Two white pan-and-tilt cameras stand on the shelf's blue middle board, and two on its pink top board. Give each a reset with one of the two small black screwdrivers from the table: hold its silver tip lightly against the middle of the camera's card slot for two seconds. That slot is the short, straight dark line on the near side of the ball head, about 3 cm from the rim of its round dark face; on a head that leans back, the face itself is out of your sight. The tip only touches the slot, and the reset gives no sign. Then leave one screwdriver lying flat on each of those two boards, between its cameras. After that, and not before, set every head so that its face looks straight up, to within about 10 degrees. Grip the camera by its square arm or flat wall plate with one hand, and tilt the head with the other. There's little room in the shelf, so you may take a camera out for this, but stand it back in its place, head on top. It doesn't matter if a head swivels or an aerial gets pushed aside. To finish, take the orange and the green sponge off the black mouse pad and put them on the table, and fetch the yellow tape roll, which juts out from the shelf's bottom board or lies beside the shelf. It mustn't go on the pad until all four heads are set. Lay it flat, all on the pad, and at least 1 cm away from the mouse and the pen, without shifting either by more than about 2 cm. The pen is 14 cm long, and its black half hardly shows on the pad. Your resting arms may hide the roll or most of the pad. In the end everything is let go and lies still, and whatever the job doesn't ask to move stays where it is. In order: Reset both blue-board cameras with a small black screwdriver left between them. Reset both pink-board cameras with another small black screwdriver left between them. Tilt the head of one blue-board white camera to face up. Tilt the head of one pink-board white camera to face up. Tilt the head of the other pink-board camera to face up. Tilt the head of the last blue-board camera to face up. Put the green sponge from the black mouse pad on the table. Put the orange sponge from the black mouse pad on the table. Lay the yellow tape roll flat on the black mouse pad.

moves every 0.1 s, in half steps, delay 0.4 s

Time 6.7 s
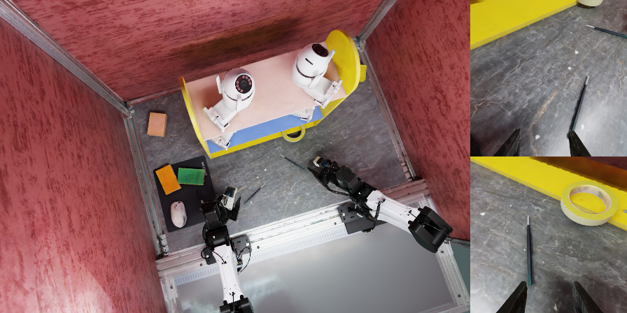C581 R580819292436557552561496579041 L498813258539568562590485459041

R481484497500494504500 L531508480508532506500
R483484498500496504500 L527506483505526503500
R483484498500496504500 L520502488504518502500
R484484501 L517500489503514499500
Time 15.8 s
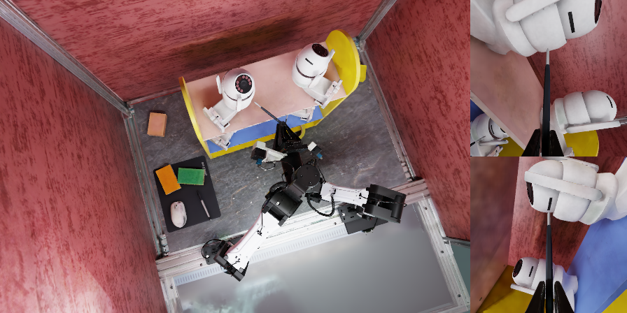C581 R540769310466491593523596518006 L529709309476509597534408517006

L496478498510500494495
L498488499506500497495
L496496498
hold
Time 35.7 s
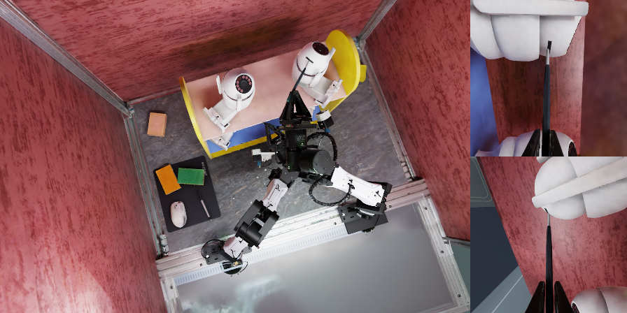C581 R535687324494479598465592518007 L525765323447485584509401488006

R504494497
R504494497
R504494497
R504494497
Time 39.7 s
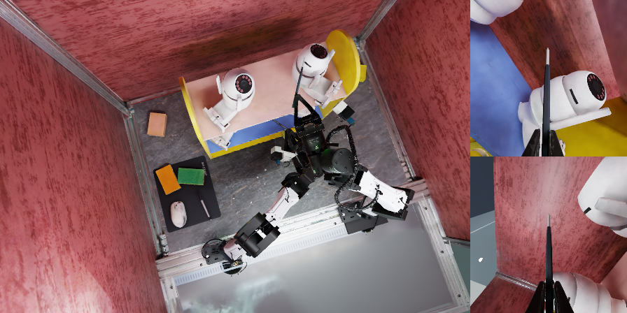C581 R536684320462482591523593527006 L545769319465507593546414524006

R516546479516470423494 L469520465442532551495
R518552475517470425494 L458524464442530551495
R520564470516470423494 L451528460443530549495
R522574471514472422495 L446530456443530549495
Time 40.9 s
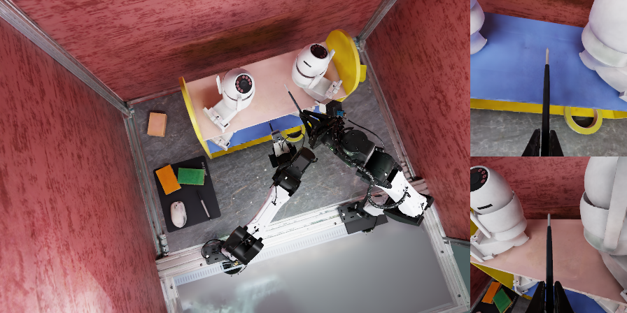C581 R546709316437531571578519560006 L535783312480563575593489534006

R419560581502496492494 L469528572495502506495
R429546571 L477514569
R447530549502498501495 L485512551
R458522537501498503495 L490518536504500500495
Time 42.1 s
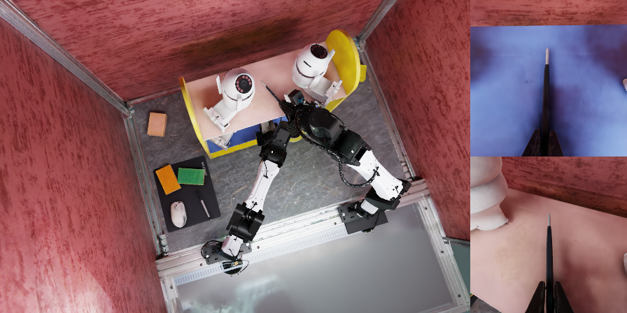C581 R534727330440543568574498567006 L523794332478569569595501530006

R484512514 L491510495
R487508511 L495506497
R493500505 L495506497
R496500503 L495506497
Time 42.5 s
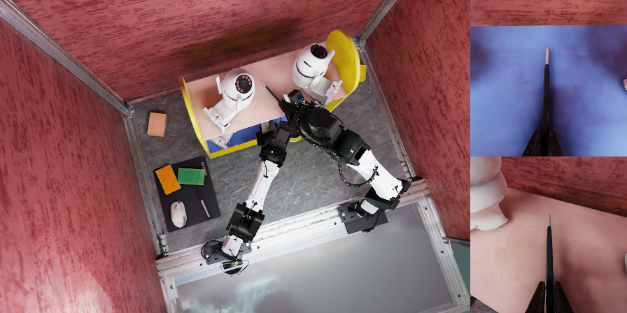C581 R534728330441544568574498567006 L523794332478568569595500530006

L495506497
L495506497
L495506497
L495506497
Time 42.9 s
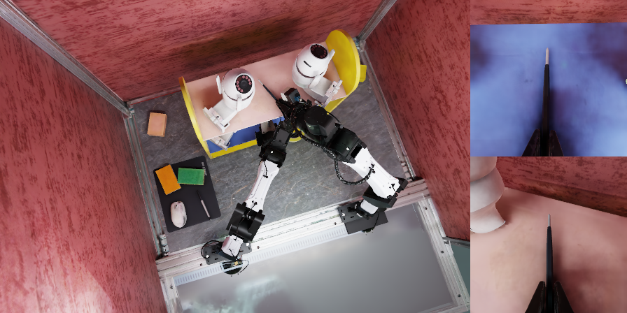C581 R532729332440543568574498567006 L523794332478568569595501530006

L495504497
L495504497
L495504497
R501500498500500500522 L495504497496500503523
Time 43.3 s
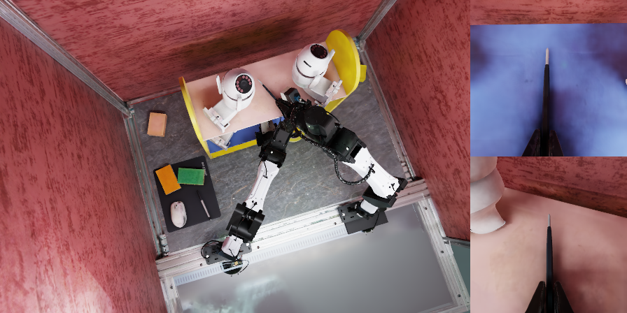C581 R532729332440543568574498567006 L523794332478568570595500530006

R501500498500500500522 L495504497496500503523
R501500498500500500517 L495504497496500503518
L505504496
L509504496
L507504495
R507486495503500504500 L507490488495500502500
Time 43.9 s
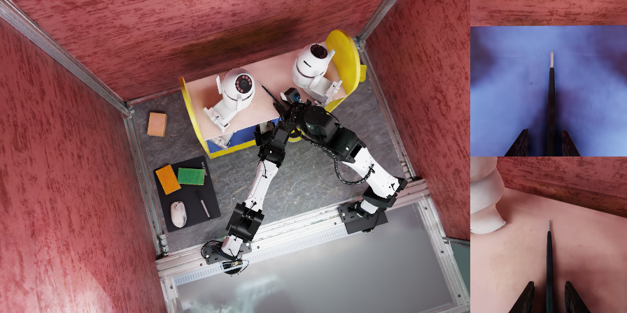C581 R532729332440543568574498567026 L521794332477568570595501531028

R512470490506500505500 L504474480495498502500
R526462477504502505500 L505464464
R541454461504502505500 L512454452500494500500
R555450443 L514444431505490498500
R569450430502502501500 L512434416512486499500
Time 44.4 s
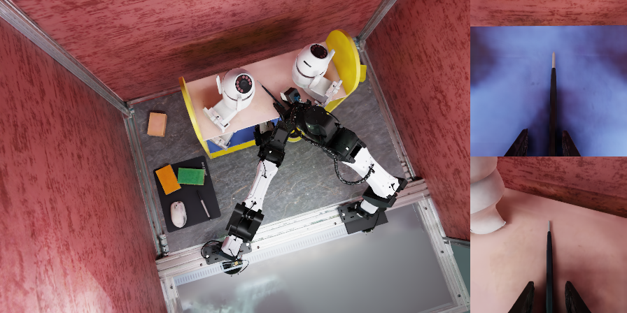C581 R532729332440543568574498567027 L521794332476569569595502531028

R568440423507502504500 L508416395523476503500
R562436422511500506500 L504400385535470507500
R551440403520496508500 L512382382552466509500
R544436387527492512500 L517372387562466510500
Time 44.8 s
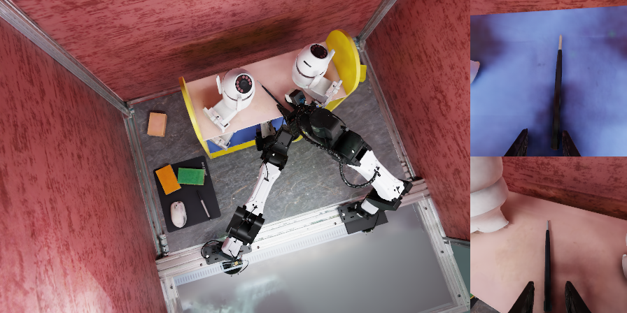C581 R536725329440541568574498567027 L522794324473572564594508532028

R524424356541478521500 L511378422571470506516
R509400342550468533500 L503390452575474503516
R501414347556456541540 L444430486565472505509
R498432361555450545540 L398458509561468505500
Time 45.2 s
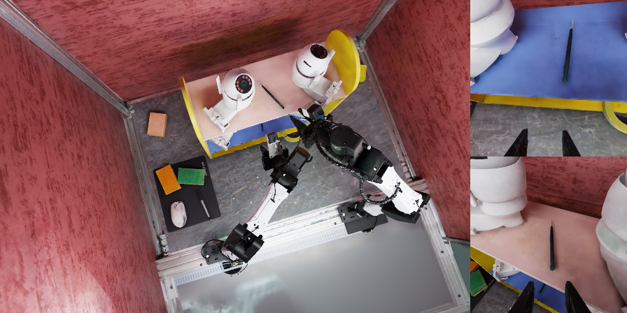C581 R543717315436535569572497569027 L526785305463563568591512539028

R505480417555454542540 L377476519553470503500
R509506457553454541525 L382474526546472502500
R513536509551462536516 L414466527544480498500
R520546544550470533500 L432462525540484496500
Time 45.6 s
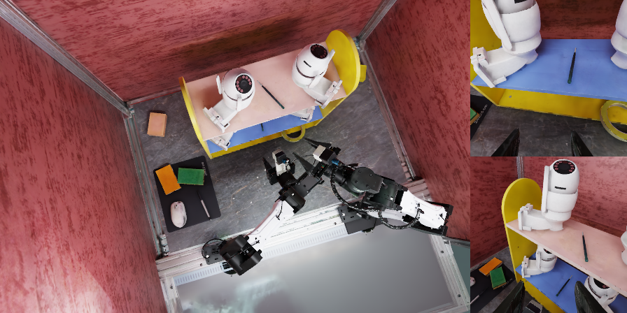C581 R544710290420514558557488581055 L526779296452541578587510548044

R520550556546474529500 L447462519536488496500
R519554555542474524500 L455460517533488497500
R512550547535476519500 L464462513530490495500
R506556544529478513500 L469468508525490495500
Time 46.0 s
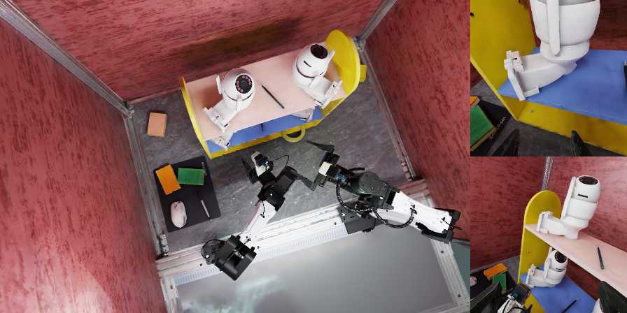C581 R546721289411494544545477587090 L506785297440529574579511560044

R504546531524480510500 L481468506522494493500
R505536525521482511500 L490466506519496494500
R506530519518486509500 L497464505519496494500
R505530516511488508500 L498466504518496491500
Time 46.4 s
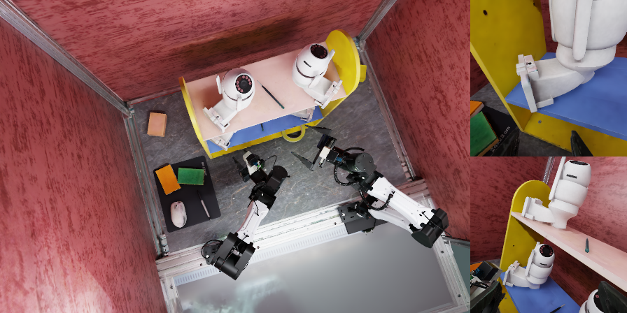C581 R549736304409483538541468585090 L498787298436523573576510564044

R504534518504492505500 L498468504517496493500
R503538520499494502500 L498470504517496493500
R502528513 L498472504515498492500
R503520504 L497476501512498495500
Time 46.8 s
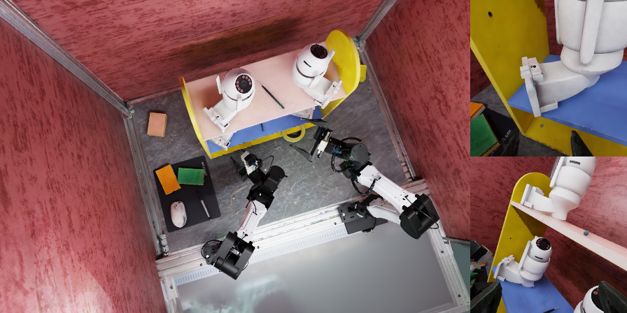C581 R549745312407478530537462585090 L497786299435521573576510565044

R502512496 L498482499507498495500
R502512496494500499500 L498490499
R501516498492500498500
R502518501492500498500
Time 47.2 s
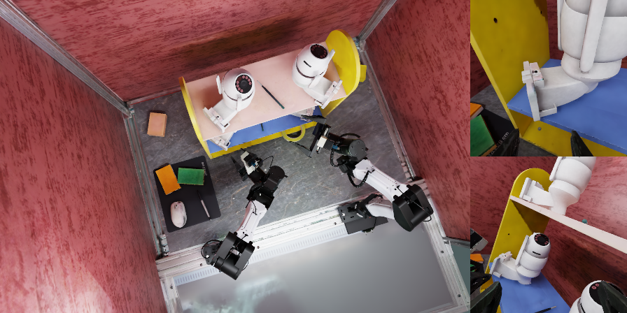C581 R549748315407476528535460585090 L497784299434519573575505566044

R502514501492500498500
R500508500
R500504500
hold
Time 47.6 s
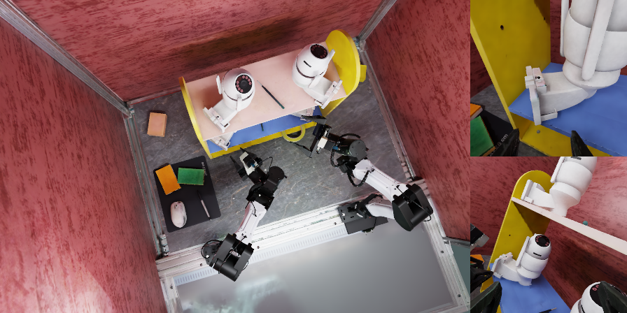C581 R550749315407475527535460585090 L496782299434518573575503567044

L503498504
L503496504
L503496504
hold
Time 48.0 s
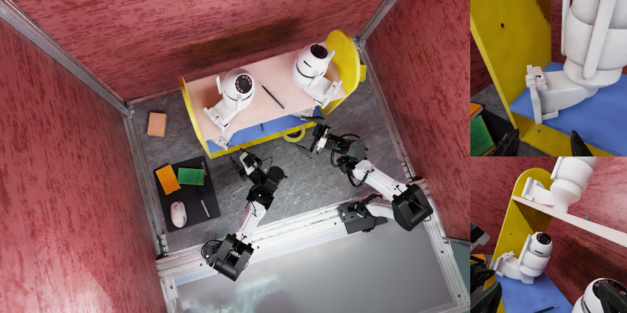C581 R550750314407476527535462586090 L496783299434518573574503567044

R502496501
R502496501
R502494501
R500494500
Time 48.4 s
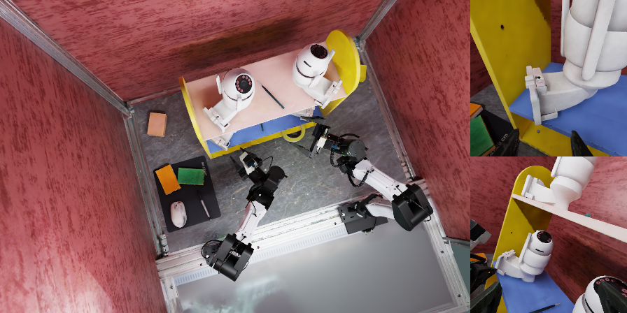C581 R550751315407477527534462586090 L496782299434518573574503567044

R500496500 L489510494497488501500
R500496500 L476516490496476503500
R500496500 L471518491495470504500
R500496500 L470524493495466506500
R501496498 L471522496494468508500
L473516499495470506500
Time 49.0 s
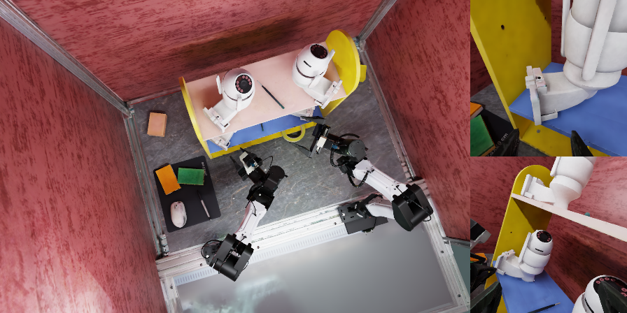C581 R550751315407477528535463586090 L496782299433519572573502568044

L475508509497476505500
L479504518499480506500
L475508516498486508500
L474514511495490509500
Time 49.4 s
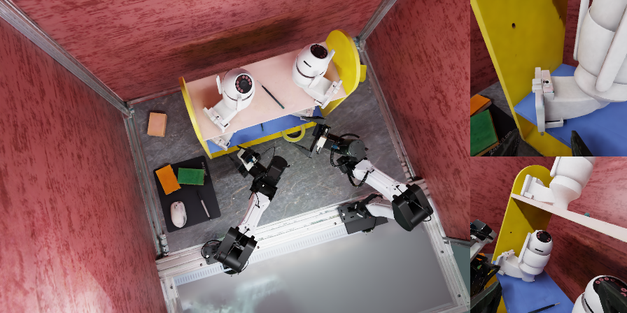C581 R550750315407477528535463586090 L493783301424519562563500578044

L470518502495492509500
L470522498493494510500
L479524493491496509500
L489524492491496509500
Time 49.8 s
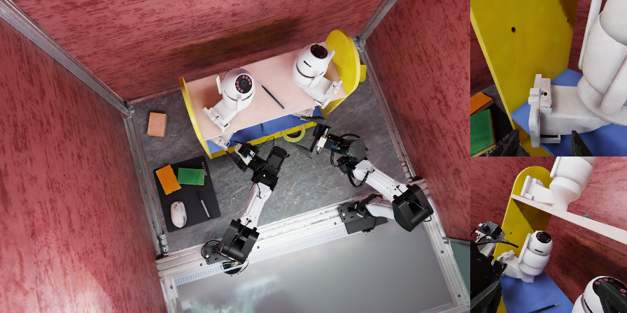C581 R550750315407477528535462586090 L490782305419520555556498583044

L497520494492498507500
L497520494492498507500
L497520492492498507500
L497520492492498507500
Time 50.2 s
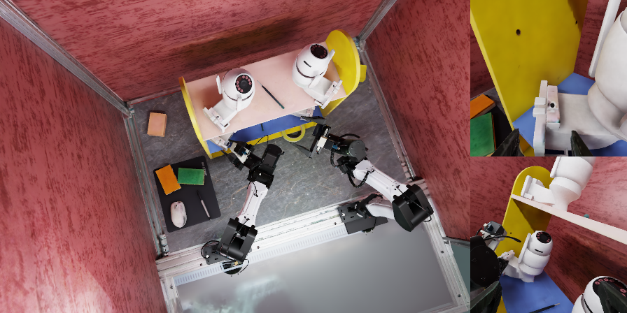C581 R550750315407477528535462586090 L486782306417519553554498584044

L497518492492498507500
L497516492494498508500
L498510495495500506460
L500504496498500504460
L502498501502500501477
L502498501500500500492
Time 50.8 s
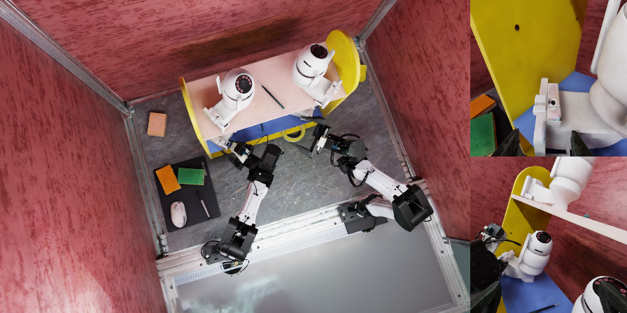C581 R550750315407477528535462586090 L486784305417519552553500585044

L500496500500500500492
L500496500500500500492
hold
hold
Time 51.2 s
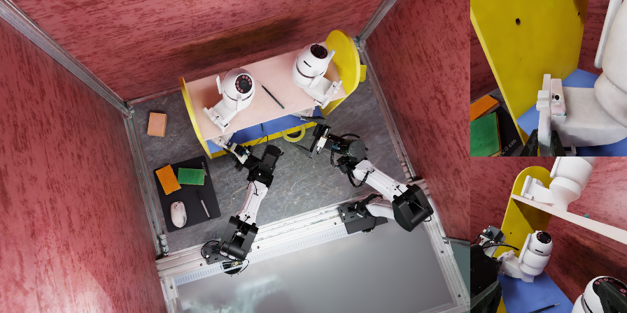C581 R550750315407477528535462586090 L486785305416518552553503585010

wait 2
L498486499
L499474497496500503492
L509454514503506499492
L517436532509512496492
L517440532512524495492
L520446531515534490492
L519456524518546487492
L519460524519552485492
R474512493501502498500 L523462526518552487492
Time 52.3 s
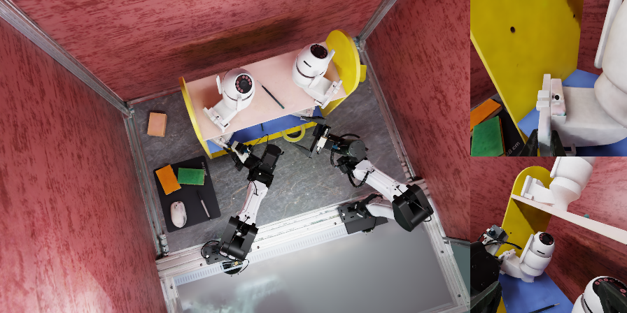C581 R550750315407477528535462586090 L486783306417518552554510583010

R447524485 L529462531518552487492
R428534482499504497500 L533464531517550489492
R417544486497508496500 L539466529518552487492
R421540492499512497500 L543466530516554486492
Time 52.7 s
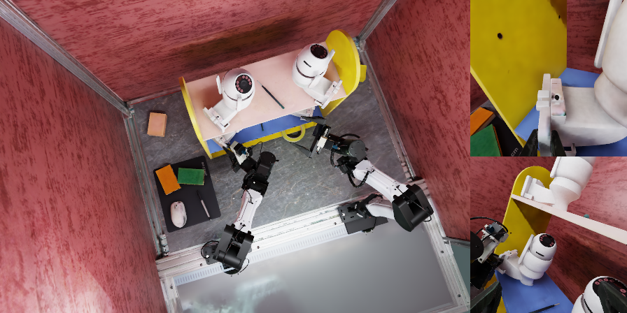C581 R550750315407477528535462586090 L485783306426520564566511574010

R424526494503512499500 L546468529516556486492
R451510503504510502500 L550468529515562488492
R475498509504510502500 L553470528515568488492
R492490511504508505500 L558470528515574488492
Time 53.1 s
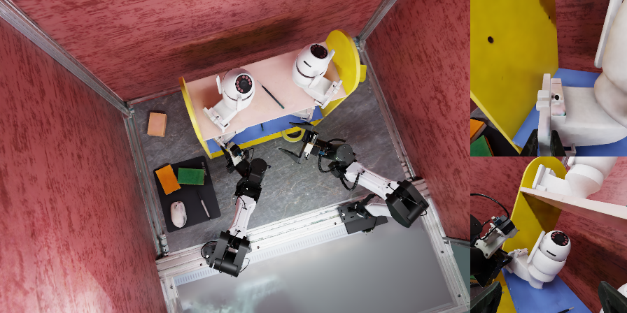C581 R539757310406480528533463587090 L483783306435521573576511565010

R495488509504504505500 L563468526513578489492
R493488505 L568468525513580489492
R492490503 L574468523515582490492
R492494503 L576468519515582490492
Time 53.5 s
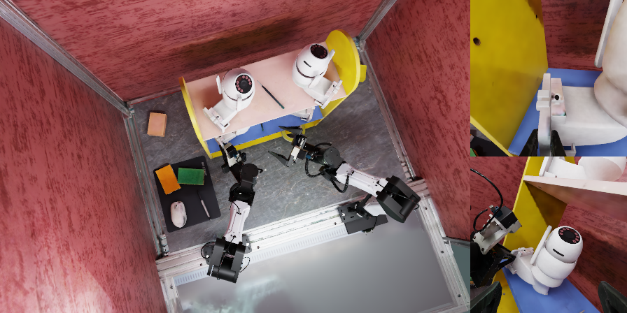C581 R532760309407482531536462585090 L482783307448522582585509552010

R495500502 L577468518515582490492
R496502498 L574466514514580491492
L571464510515576492492
L569464507515570492492
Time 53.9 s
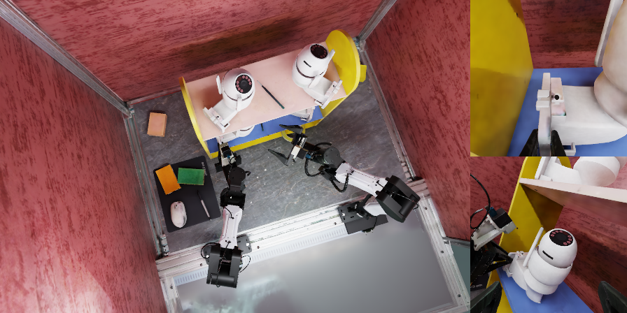C581 R532759310408480532538461584090 L481784309466525591594506533010

L565462505514564494492
L558456506519554494492
L550450508521546495492
L550458508521540495492
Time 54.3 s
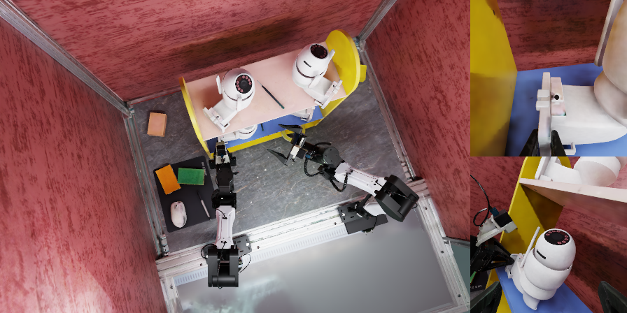C581 R531759310408479532538461584090 L481784311486526596599504513010

L550466508521534495492
L550474508519530494492
L549480506519528494492
L548482503517528493492
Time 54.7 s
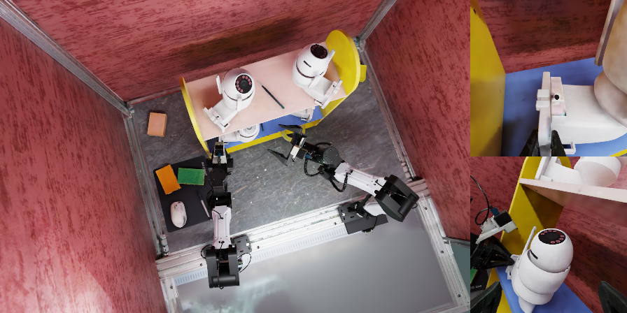C581 R531759310408479532538461584090 L481784311498526596600503501010

L546488502514526494492
L547492500510526494492
L546498499508526493492
L546502499507524495492
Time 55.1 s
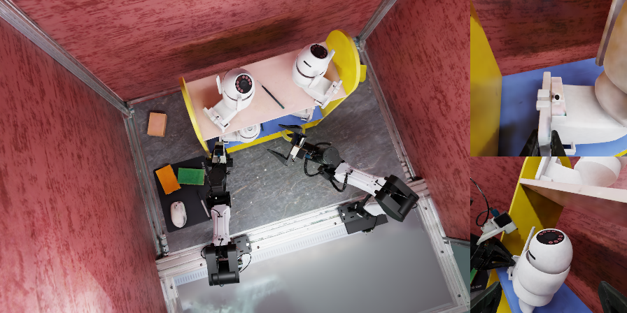C581 R531759310408479532538461584090 L482785312501524597600503499010

L546502499505524494492
L544502498505524494492
L544502498504524493492
L544502498504524493492
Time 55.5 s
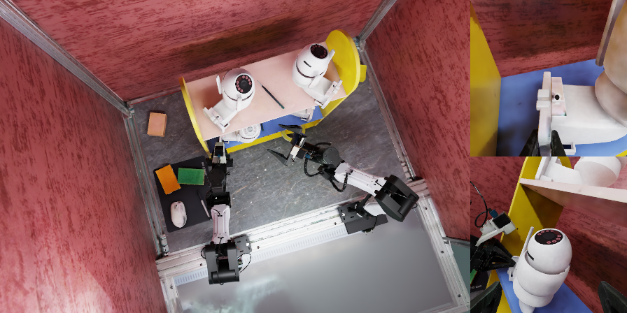C581 R531759310408479532538461584090 L482785312502522598600503498010

L544502498504524493492
L544502498504524493492
L542502497501522494492
L539502498501522494492
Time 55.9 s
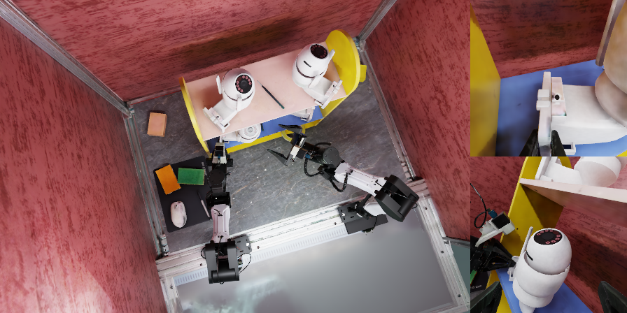C581 R531759310408479532538461584090 L482785312502521598600503497010

L538502497499520493492
L536502496499520493492
L531502496498516495492
L527502496498514495492
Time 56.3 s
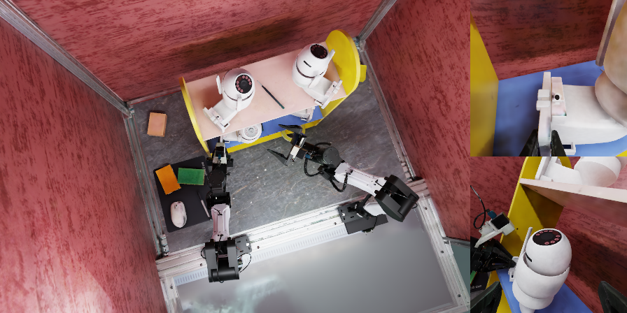C581 R531759310408479532538461584090 L483785312503519598600503496010

L519502499498508495492
L513502498498504495492
L505502498
hold
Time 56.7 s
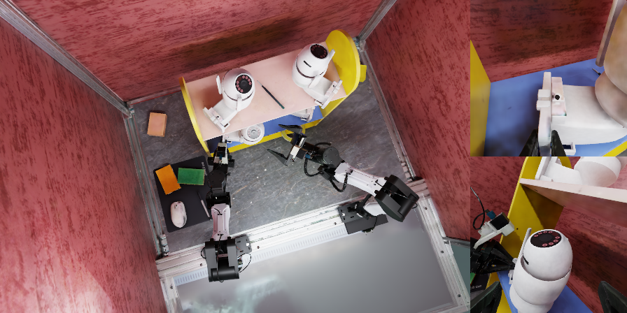C581 R531759310408479532538461584090 L485785312509519598600503490010

hold
hold
R483500507499502497500
R466502514497502496500
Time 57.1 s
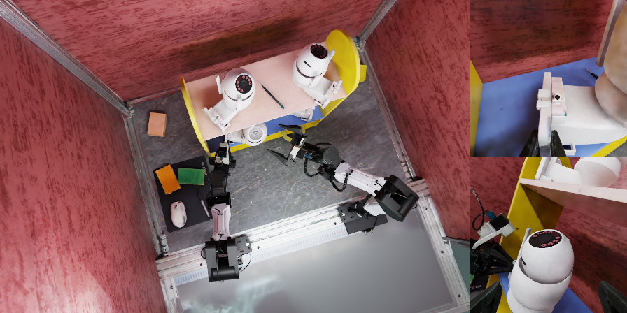C581 R531759310408479532538461584090 L487785312512519597599501487010

R450498519
R442508524497504494500
R447512524497504494500
R452512522497504494500
R461510518498504495500
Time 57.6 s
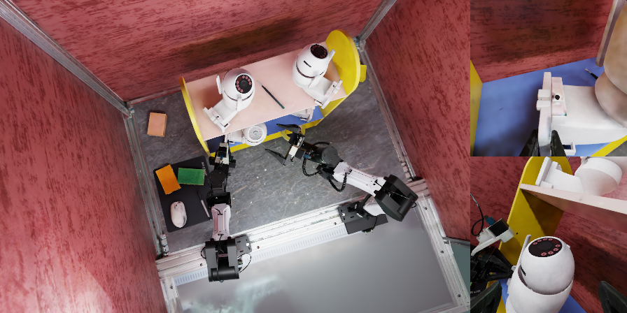C581 R528756310407478531537460584090 L487785312512519597599500487010

R467510516498504495500
R480514512498504495500
R489518512496504495500
R496520512496504495500
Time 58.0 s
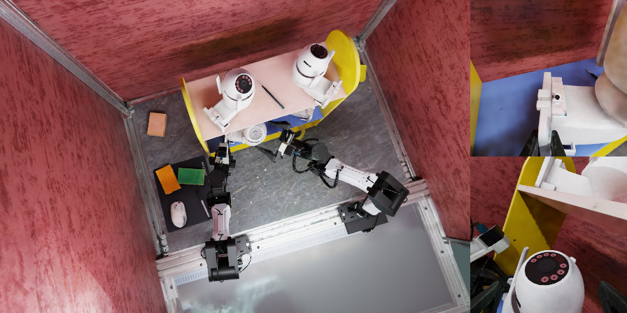C581 R520754312407478530537460584090 L487785312512519597599500488010

R497520510496504495500
R497518510497504496500
R497518510497504496500
R498516508497504496495
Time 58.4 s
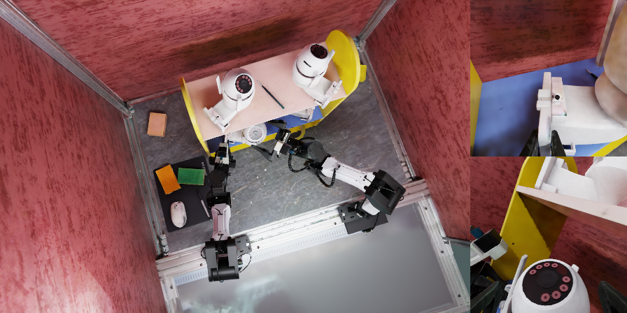C581 R517753312407478530537460584090 L487785312512519597599500488010

R499510506499502497495
R501502503500502500490
R500500500500500500490
R500500500500500500490
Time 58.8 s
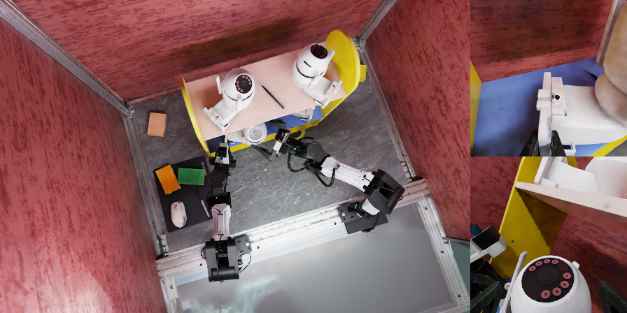C581 R516755313407479531537460584090 L487785312512519597599500487010

R500500500500500500490
R500500500500500500490
R500500500500500500495
R500500500500500500495
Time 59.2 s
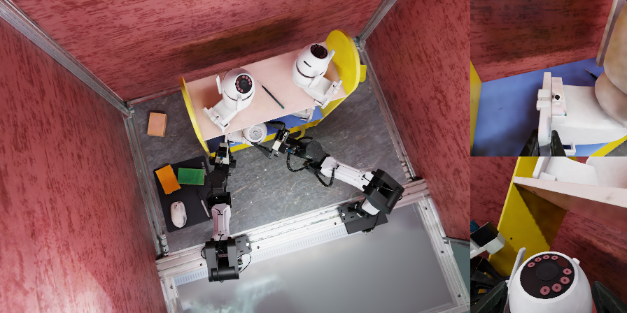C581 R516756314408480532538460584078 L487785312512519597599500487010

R500500500500500500495
R500500500500500500505
hold
hold
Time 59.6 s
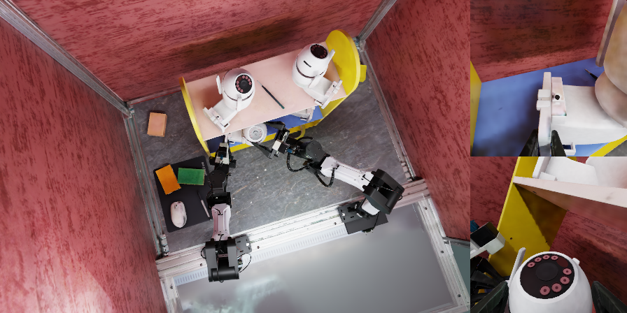C581 R516756314408480532538460584077 L487785312512519597599500487010

R502500501481496506500
R501500503461492513500
R503500506448490518500
R505500507440488520500
R505502507442488519500
R505502507448488518500
R506504505456488515500
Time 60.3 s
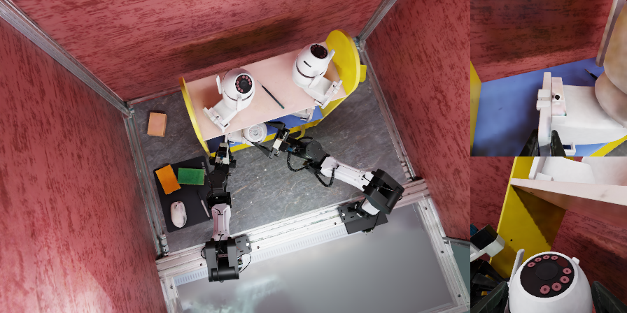C581 R516755314408480533538467586077 L487785312512519597599500487010

R504504505461490513500
R504504502469490511500
R502504501476492508500
R503504499482492504500
